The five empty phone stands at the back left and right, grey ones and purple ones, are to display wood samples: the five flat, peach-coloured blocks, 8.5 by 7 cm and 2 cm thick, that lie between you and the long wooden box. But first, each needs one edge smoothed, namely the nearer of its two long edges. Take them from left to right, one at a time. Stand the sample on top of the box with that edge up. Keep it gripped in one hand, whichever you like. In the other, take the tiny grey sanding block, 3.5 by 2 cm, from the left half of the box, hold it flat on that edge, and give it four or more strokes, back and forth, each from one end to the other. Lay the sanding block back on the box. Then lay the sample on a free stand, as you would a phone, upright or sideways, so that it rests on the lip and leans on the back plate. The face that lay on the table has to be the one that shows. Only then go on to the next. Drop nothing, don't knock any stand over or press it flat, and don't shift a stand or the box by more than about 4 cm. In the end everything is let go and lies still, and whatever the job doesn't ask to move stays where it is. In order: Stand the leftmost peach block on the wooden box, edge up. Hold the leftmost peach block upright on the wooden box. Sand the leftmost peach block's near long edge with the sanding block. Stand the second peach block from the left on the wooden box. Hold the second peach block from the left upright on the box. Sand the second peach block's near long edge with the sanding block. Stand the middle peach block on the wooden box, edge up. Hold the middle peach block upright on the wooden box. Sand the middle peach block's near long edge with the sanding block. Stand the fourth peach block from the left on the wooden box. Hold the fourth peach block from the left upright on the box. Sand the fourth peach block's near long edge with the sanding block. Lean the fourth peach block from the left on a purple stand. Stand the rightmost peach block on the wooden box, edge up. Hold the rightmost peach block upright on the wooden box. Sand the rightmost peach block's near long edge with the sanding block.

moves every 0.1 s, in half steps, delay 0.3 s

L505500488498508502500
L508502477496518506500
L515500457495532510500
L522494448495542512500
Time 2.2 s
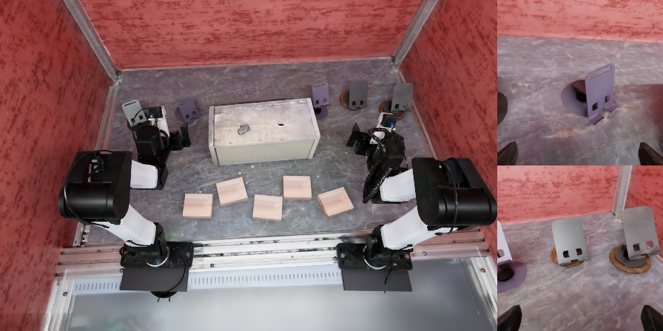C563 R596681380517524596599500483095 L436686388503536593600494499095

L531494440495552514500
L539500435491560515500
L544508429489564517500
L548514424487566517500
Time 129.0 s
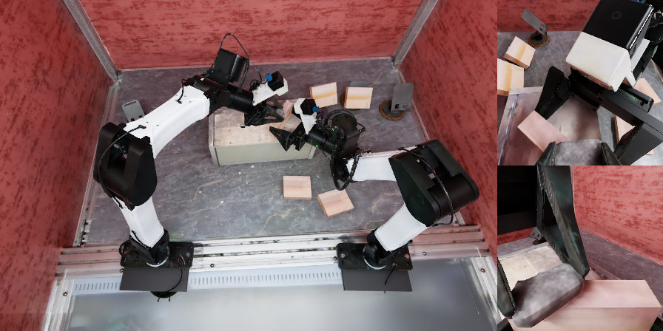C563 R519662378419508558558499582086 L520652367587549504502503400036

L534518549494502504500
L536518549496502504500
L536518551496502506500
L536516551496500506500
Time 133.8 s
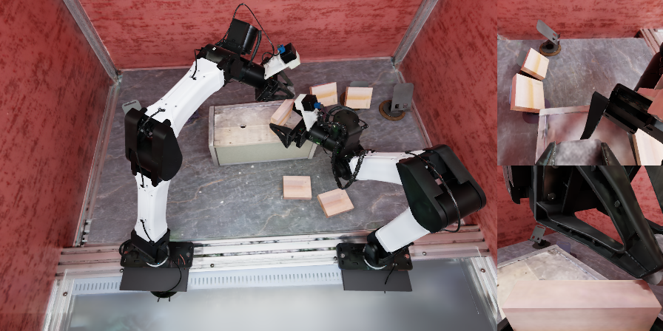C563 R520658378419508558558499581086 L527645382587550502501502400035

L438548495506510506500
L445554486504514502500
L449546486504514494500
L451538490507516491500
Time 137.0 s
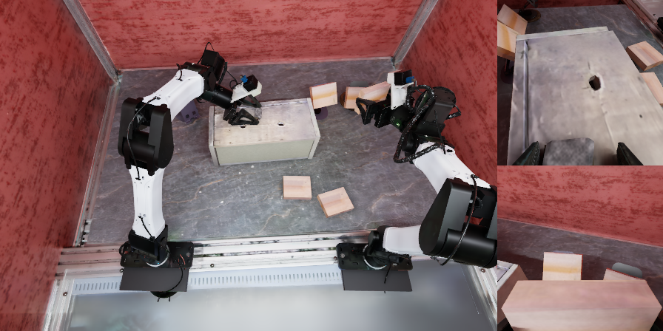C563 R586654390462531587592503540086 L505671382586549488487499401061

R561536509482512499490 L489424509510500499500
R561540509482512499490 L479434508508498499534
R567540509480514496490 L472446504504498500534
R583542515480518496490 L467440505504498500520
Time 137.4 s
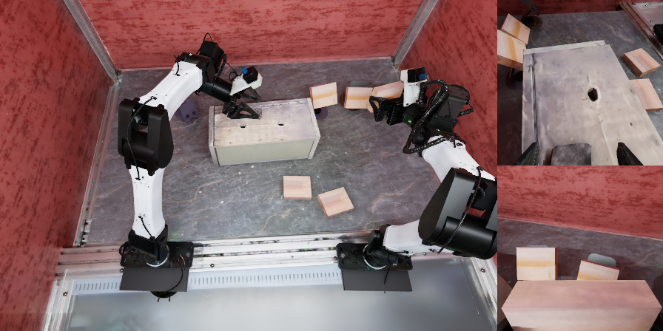C563 R599656393471536589595502531086 L505662383586549488487499401061

R565538511482514497490 L475446506506500498500
R563540509482514499490 L486462503506500498500
R567542509480514498490 L494480498
R583544515480518496490 L500484500
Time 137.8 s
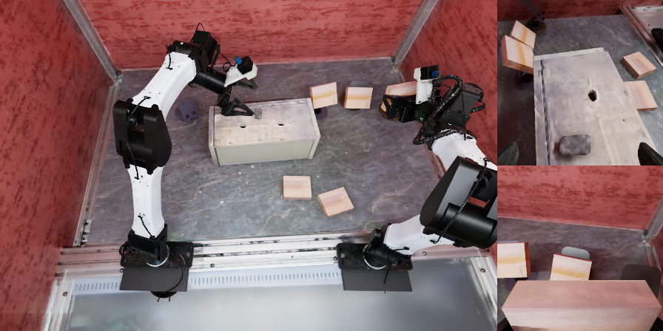C563 R611658395480541589598500522086 L501655384586550490488500401095

R563542509482514499490 L500482502506502498500
R552548508484512501490 L500482504506500498500
R541552509484510501490 L502482504506500498500
R545552514486510501490 L502486504
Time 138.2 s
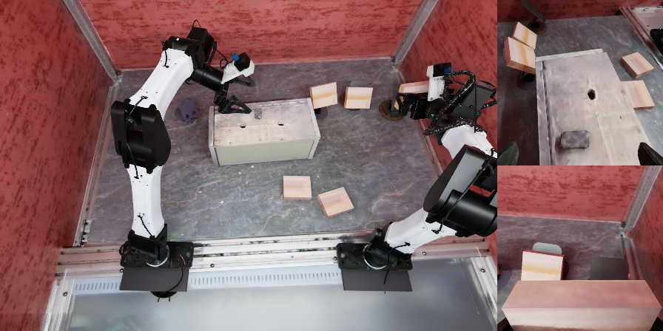C563 R622660397489545589599497514086 L500654384586550489488500401095

R535546511488508501490 L500486504
R523544510490506501490 L500488502
R513540511492504501490 L500494500
R511538515494502502490 L500496500
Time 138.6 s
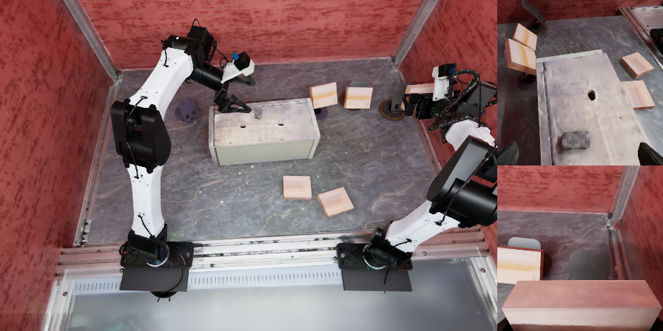C563 R629665399495549587600496508086 L500653384586550489487501401095

R507532515 L500496500
R503530514 L500496498
R501528514
R499530516 L498496498
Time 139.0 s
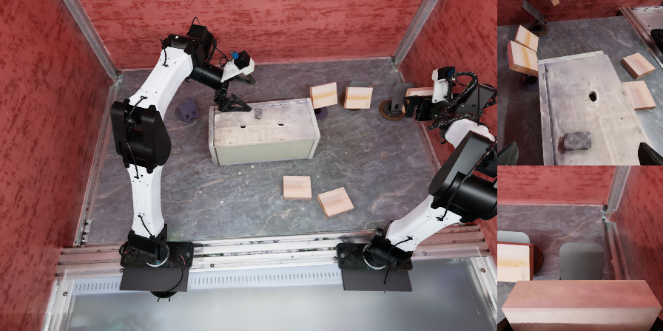C563 R632669399497552586600496506086 L500652384586550490487501401095

R499534516
R497534512
R497528510
R495524508
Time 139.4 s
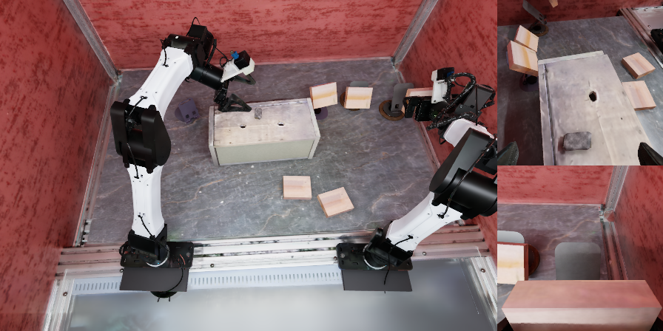C563 R633671400498551586600495505086 L500652384586550490487501401095

R496522506
R494524506496498504490
R494524506496498506490
R494522506496498504490
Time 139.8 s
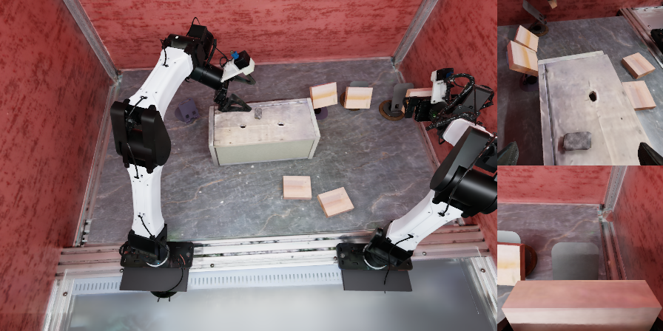C563 R633671401499551586600495505086 L500652384586550490487501401095

R494512504
R496502502
hold
hold
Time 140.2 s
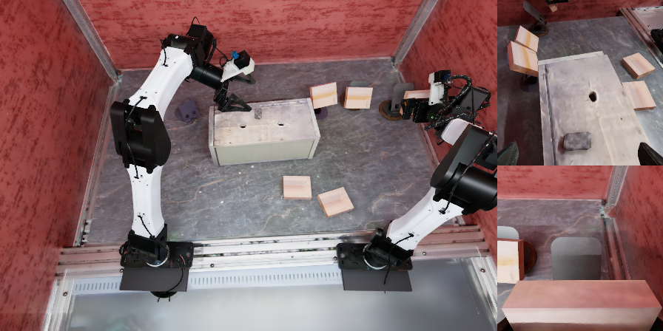C563 R633675401498552585600496505086 L500652384586550490487502401095

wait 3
R499504512498500502490
R496508524494500502490
R495522544488500501490
R490538549480502502490
R493542532480504502490
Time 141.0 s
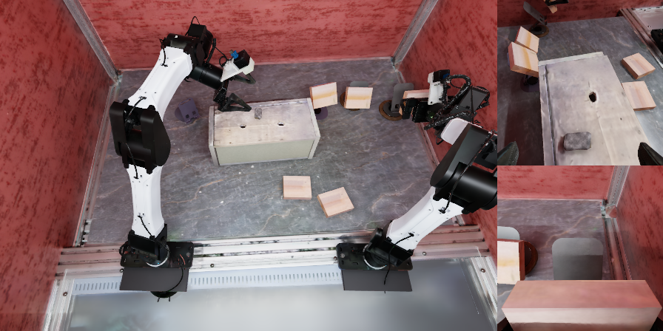C563 R633674403497552585600496506086 L500652384586550490487502401095

R496548520478506502490
R501548514476506502490
R505546516478506500490
R501546510478504500490
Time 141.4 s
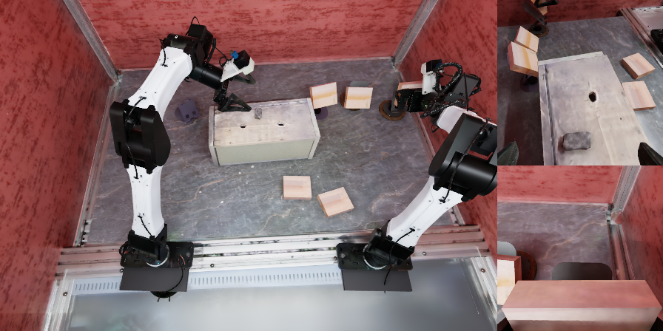C563 R631676412496555583600496508086 L500652384586550490487502401095

R498546500478504500490
R501538492482504501490
R501534490484502501490
R501530490486502499490
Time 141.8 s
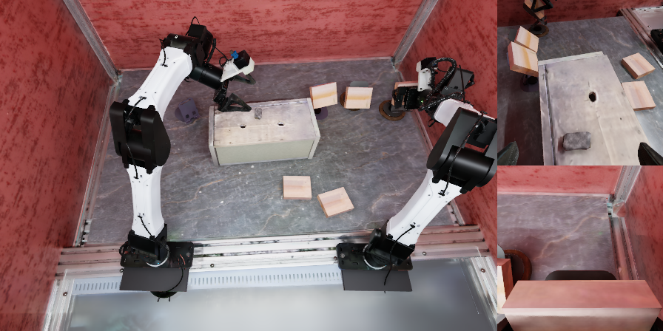C563 R631680416497561579600496507086 L500652384586550490487502401095

R501530490486502499490
R499532490486502499490
R499532488486500499490
R499532488486500499490
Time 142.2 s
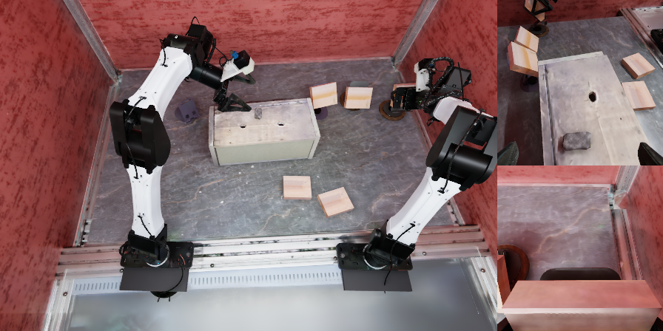C563 R631683416497564576600497506086 L500652384586550490487502401095

R499532486486500499490
R499530486486500499490
R499526486486500499490
R499524488488500499490
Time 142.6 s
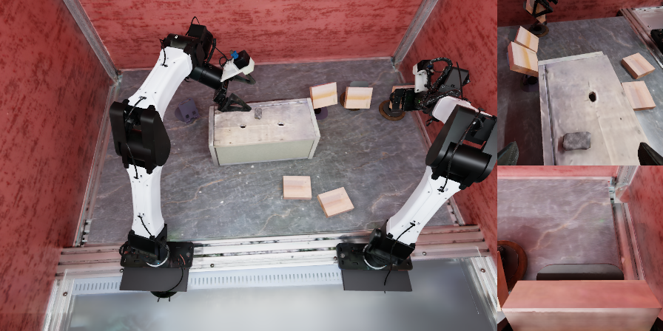C563 R631685415498567574600498505086 L500652384586550490487502401095

R499520490490500497490
R499520490492498497490
R499520490492498497490
R497520490492498499490
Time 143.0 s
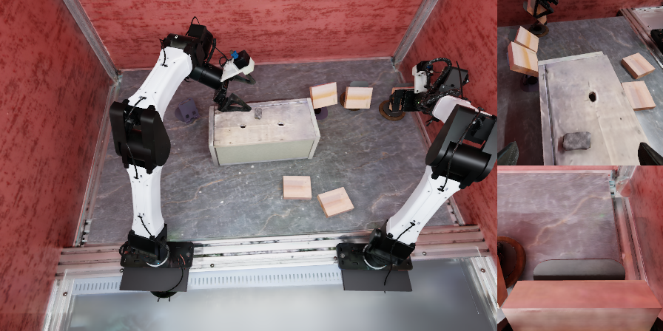C563 R632686415498568573600498505086 L500652384586550490487502401095

R499518490492500499490
R499514492494500500490
R498508496
R498506496
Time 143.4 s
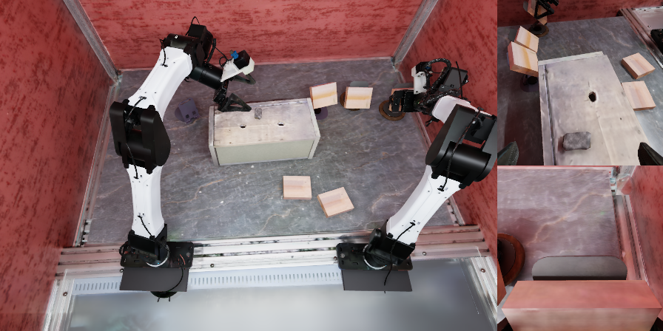C563 R632687414498570572600497505086 L500652384586550490487502401095

R498506496
R498504496
R498504496
R498504496
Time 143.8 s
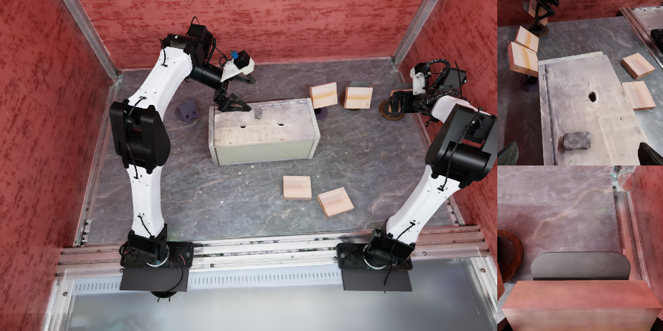C563 R631688414498570571600497506086 L500652384586550490487502401095

R498504496
R498504496
R498504496
R498504496
R498504496
R500504496498500502514
R500504498498500502510
R498504498498500502509
hold
R504496504
R504496506
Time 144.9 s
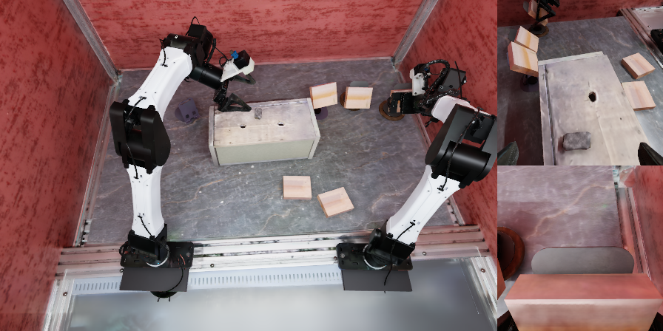C563 R631689413498572570600498506094 L500652384586550490487502401095

R504496506
R502494506
R503480490
R504466476
R490448447502494498500
R478426420504488498500
R459426412504476498500
R440442419504464498500
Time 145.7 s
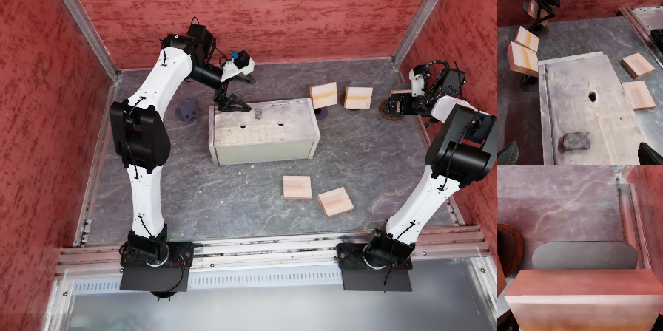C563 R631689412497573569600498506094 L500652384586550490487502401095

R433472435500462498500
R423498436496458502500
R417502435496456502500
R420496442498458500500
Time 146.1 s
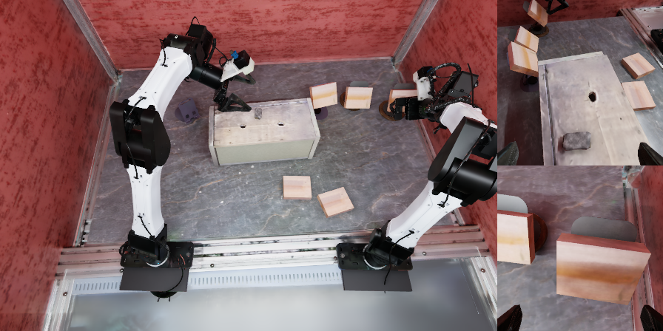C563 R626680401492571570599496515094 L500652384586550490487502401095

R416490441502458500500
R410490441502456500500
R411494439502456502500
R409496439500456502500
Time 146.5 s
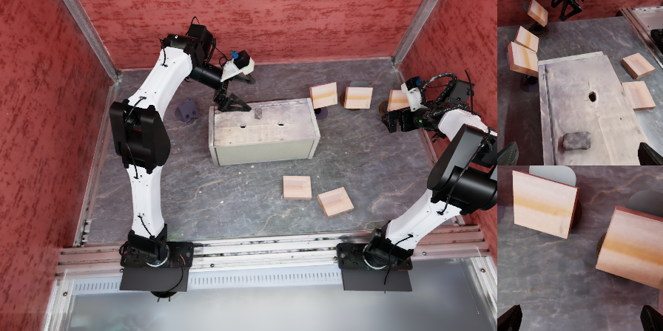C563 R617682393481574565595497532094 L500652384586550490487502401095

R407496434500456502500
R407498432498458504500
R405498430498458504500
R407500428498458504500
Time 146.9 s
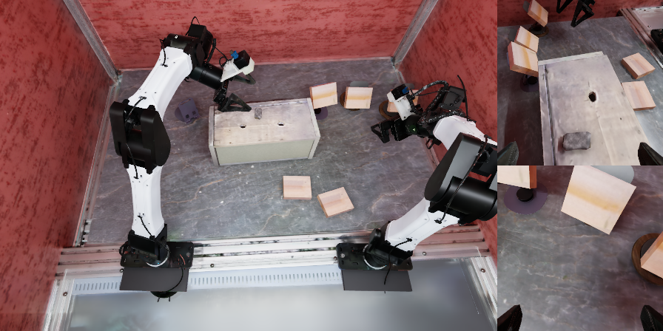C563 R607683387471574561588496547094 L500652384586550490487502401095

R406502426498458504500
R404502424498458506500
R406502424498458506500
R406504424496458506500
